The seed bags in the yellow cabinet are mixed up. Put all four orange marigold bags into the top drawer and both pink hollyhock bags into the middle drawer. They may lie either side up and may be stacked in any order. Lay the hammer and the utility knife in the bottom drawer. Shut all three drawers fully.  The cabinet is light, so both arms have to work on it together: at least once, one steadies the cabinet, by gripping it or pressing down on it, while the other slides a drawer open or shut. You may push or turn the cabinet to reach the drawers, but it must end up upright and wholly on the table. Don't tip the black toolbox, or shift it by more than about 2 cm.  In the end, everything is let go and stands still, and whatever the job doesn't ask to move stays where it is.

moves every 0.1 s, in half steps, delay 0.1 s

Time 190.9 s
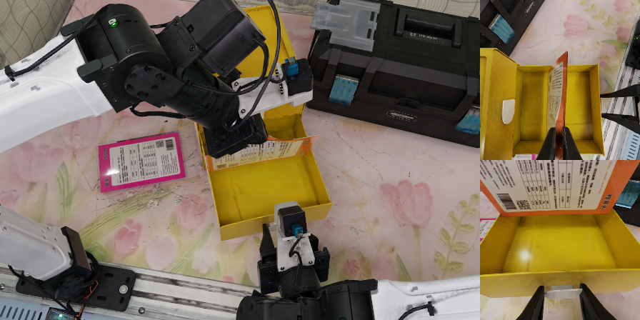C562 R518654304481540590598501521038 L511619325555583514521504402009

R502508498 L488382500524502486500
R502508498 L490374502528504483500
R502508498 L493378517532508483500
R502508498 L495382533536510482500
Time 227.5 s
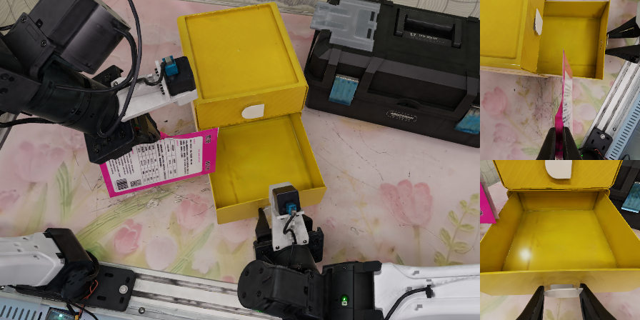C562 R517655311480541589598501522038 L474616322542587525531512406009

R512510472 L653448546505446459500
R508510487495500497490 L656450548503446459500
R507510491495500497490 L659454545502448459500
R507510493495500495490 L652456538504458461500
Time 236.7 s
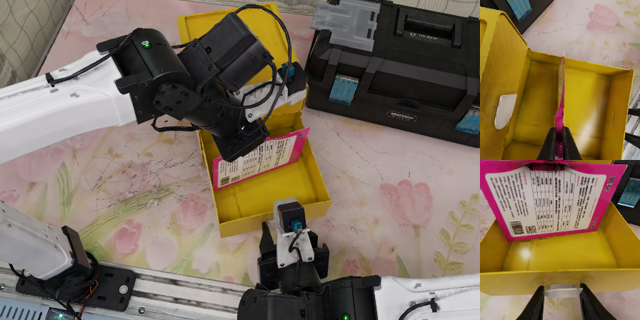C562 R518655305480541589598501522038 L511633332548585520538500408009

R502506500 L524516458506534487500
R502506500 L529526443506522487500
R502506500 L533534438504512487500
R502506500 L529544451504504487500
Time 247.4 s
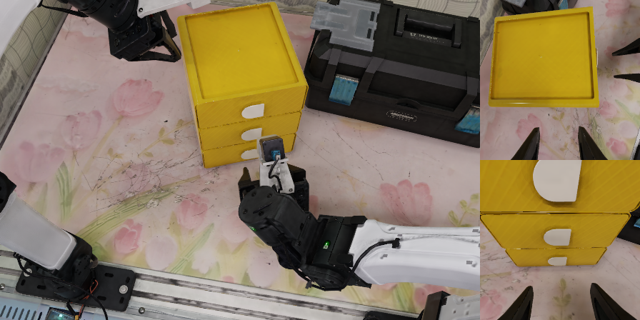C562 R513656331481543588598499522061 L479610357551583522520513403039

L500494502
L500494502
L500496502
hold
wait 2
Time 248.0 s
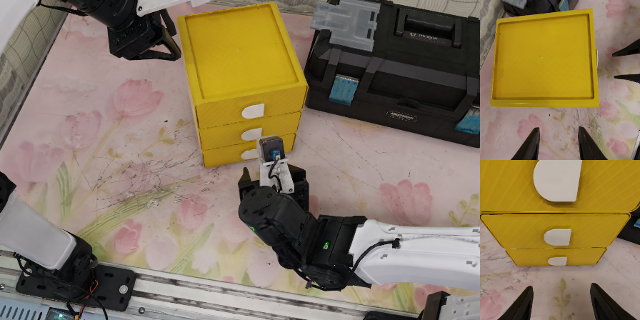C562 R513656331481543588598499522061 L479610357552583522520514403039

hold
hold
hold
hold
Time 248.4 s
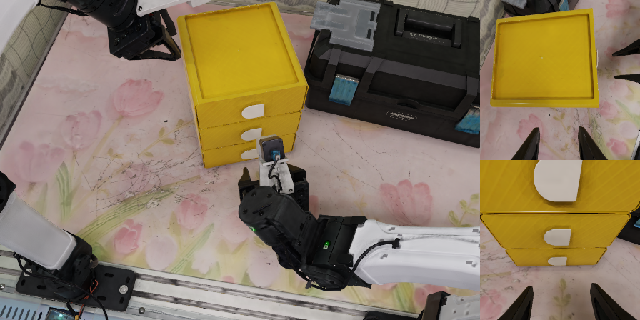C562 R513656331481543588598499522061 L479609357552583522520514403039

hold
hold
hold
hold
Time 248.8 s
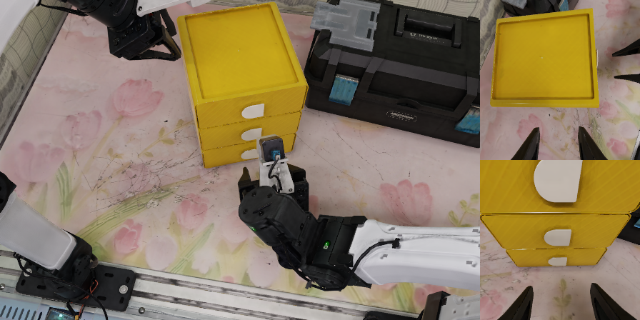C562 R513656331481543588598499522061 L479609357552583522520514403039

hold
hold
hold
hold
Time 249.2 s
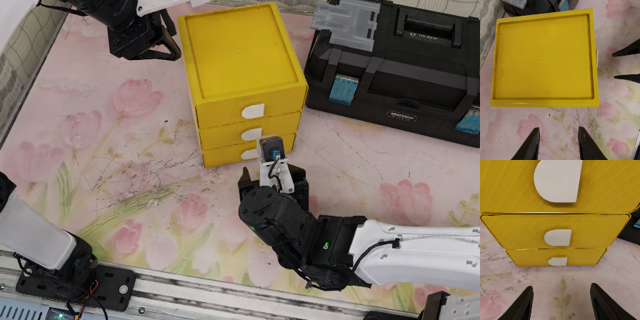C562 R513656331481543588598499522061 L479609357552583522520514403039

done
